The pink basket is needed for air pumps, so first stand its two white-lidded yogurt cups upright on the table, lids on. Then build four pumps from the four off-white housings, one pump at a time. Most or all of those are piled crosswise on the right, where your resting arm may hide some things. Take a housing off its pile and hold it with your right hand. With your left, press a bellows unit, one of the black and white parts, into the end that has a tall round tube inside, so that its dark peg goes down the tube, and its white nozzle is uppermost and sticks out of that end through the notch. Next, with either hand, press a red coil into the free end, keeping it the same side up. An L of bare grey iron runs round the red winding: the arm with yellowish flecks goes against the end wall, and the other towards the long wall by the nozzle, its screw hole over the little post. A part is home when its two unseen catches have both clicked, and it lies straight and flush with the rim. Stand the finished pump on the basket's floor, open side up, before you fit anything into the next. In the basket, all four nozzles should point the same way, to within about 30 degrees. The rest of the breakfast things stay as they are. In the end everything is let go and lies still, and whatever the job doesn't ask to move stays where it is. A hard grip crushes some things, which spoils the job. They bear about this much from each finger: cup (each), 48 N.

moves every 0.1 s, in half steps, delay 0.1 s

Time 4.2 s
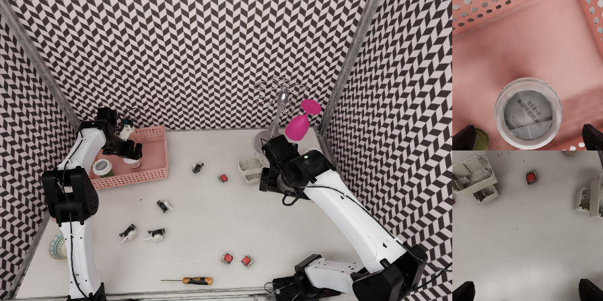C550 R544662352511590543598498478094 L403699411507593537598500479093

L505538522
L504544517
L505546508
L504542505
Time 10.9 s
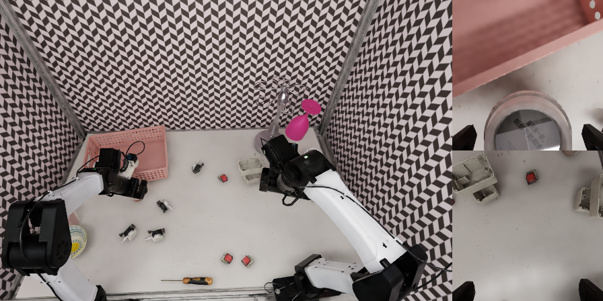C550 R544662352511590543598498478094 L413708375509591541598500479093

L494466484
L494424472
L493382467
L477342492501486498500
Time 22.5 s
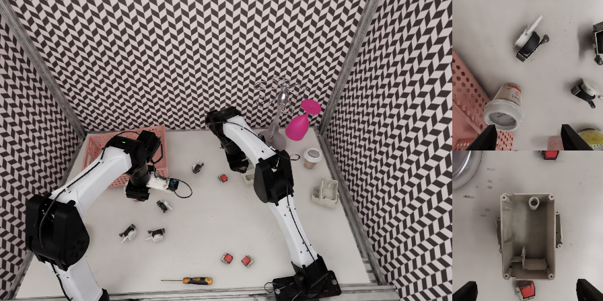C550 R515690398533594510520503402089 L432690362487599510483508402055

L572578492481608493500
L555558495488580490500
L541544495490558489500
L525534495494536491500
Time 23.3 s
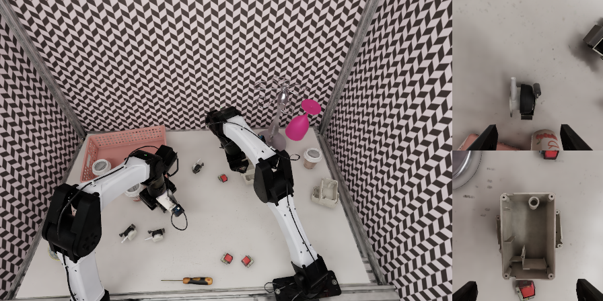C550 R515690398533594510520503402089 L442705362492599507433500425055

L513506484493508493500
L513506484492508495500
L511506483492508495500
L510502485492506495500
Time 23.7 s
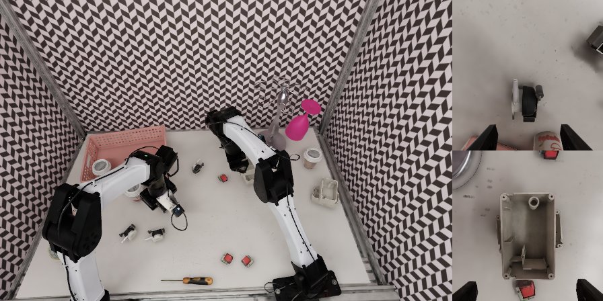C550 R515690398533594510520503402089 L443706362494600507432501427055

L506502487492504497500
L502502489494502498500
L500502493
hold
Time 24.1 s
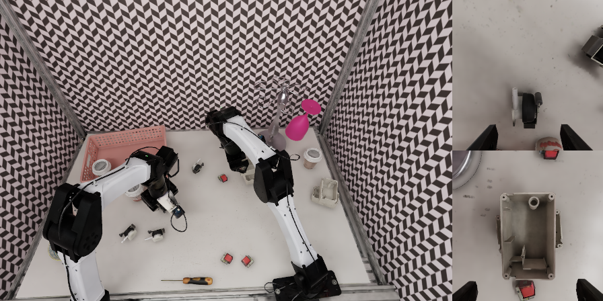C550 R515690398533594510520503402089 L444706361496600505430500428055

hold
hold
hold
hold
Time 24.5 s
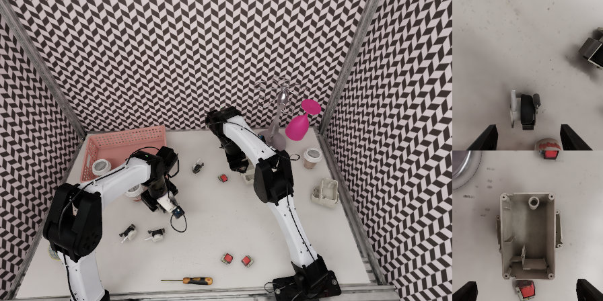C550 R515690398533594510520503402089 L444707360496600504430500428055

L499482502
L496464502502498501500
L482440512504474500500
L467420526507452500500
L444406535510418499500
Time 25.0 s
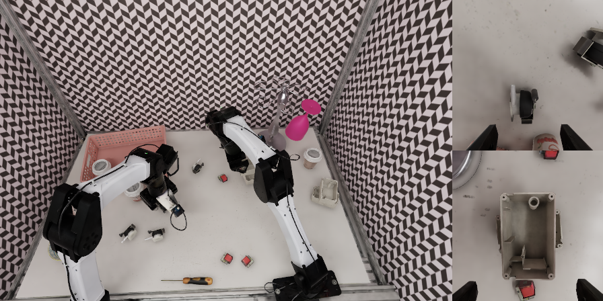C550 R515690398533594510520503402089 L444703361496600503433499426055

L421402542512394500500
L407410540510378499500
L407418537510372499500
L408440536508370498539
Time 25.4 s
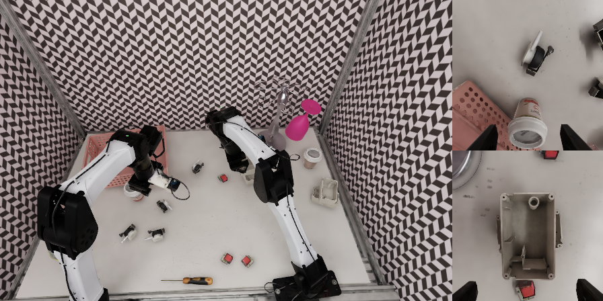C550 R515690398533594510520503402089 L434688368496600508473506404055

L410456537508368498539
L410474540508366498521
L411484542513366499500
L411490545517366496500
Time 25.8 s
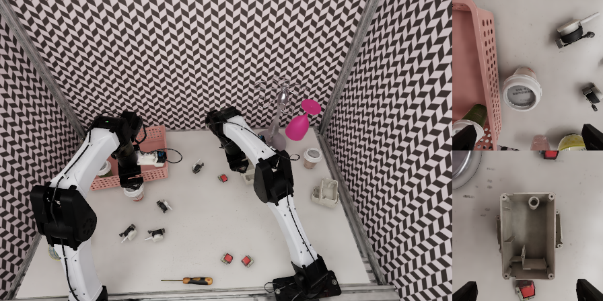C550 R515690398533594510520503402089 L420681374493599508535510407093

L410492547519366496500
L409490553522364495500
L408488557525364495500
L409492556525364495500
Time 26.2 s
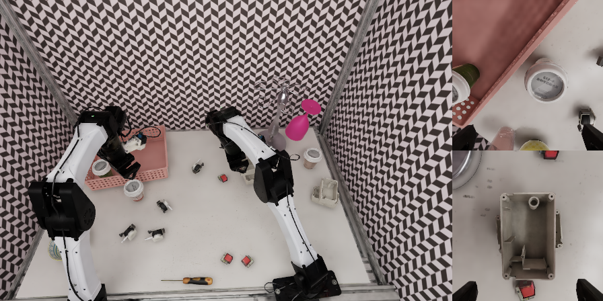C550 R515690398533594510520503402089 L408682380491599509583512446093

L408496555525366495500
L406504554526366493500
L406512554526366493500
L404520553527366491500
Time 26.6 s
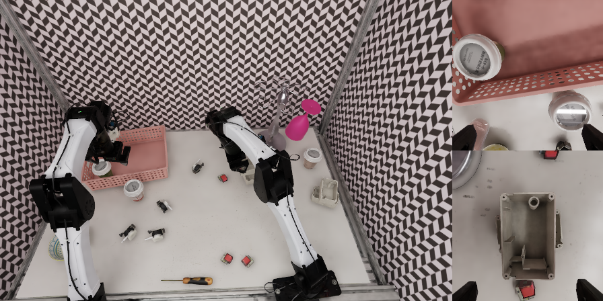C550 R515690398533594510520503402089 L396683387489599511599510506093

L405524555529366492500
L409526553529372492500
L413524553530380493500
L431520544525406497500
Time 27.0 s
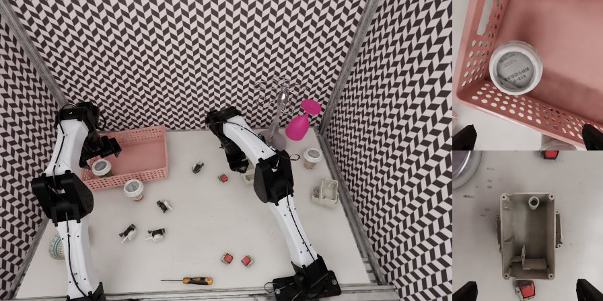C550 R515690398533594510520503402089 L386688392488599512582503557093

L446516536522430500500
L463512528517456504500
L470512524515472507500
L471506519512482508500
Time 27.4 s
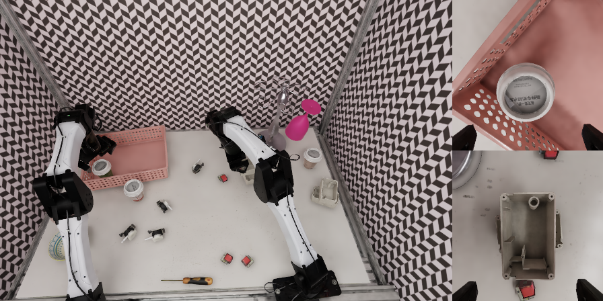C550 R515690398533594510520503402089 L381693396487598513556496583093

L473500516511486509500
L473482516512490510500
L472482513511490509500
L474480512511492509500
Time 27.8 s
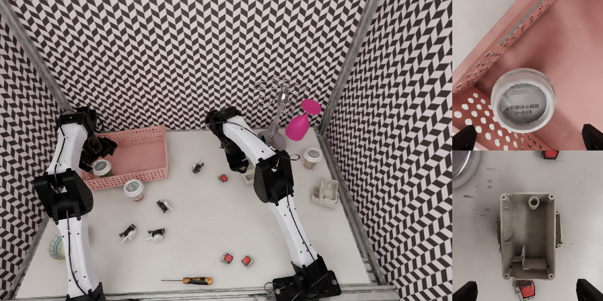C550 R515690398533594510520503402089 L381697397487598513553495585093

L475480510511492509500
L476482508509492508500
L482480505507494507500
L488476504507496504500
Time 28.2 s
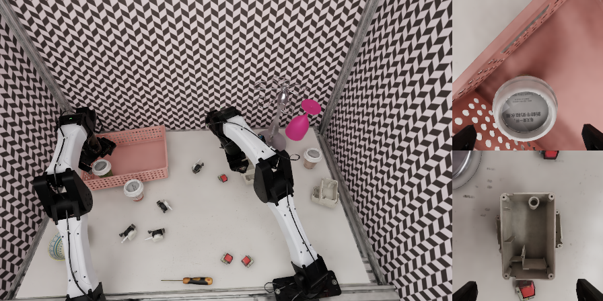C550 R515690398533594510520503402089 L379698398485598514551495586093

L496478502505500503500
L501480503
L501486503
L501494503
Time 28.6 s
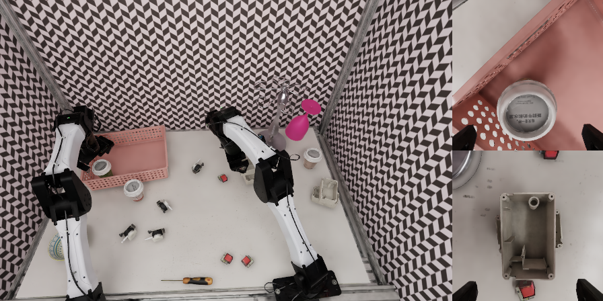C550 R515690398533594510520503402089 L377695398483597516549495587093

L502500501
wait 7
L502516501497500498500
L501530498492500497500
L500548500491500496500
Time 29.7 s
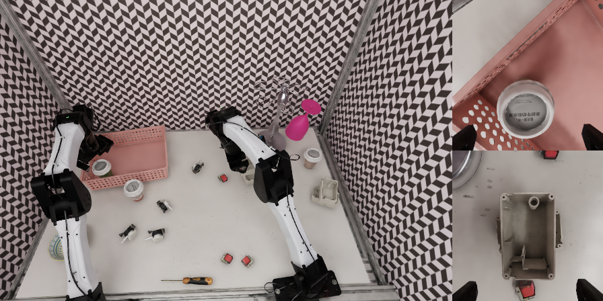C550 R515690398533594510520503402089 L377694398482597517549494587093

L500570500486500496500
L498584499482500495500
L499592497480500494500
L498584499483500494500
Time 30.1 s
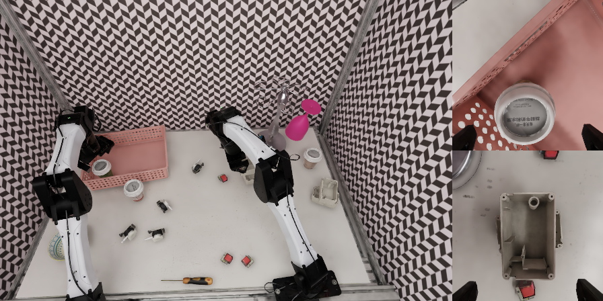C550 R515690398533594510520503402089 L377698399483597515549495587093

L498570496486500496500
L498552496491500496500
L498542496492500497500
L499542494492500497500
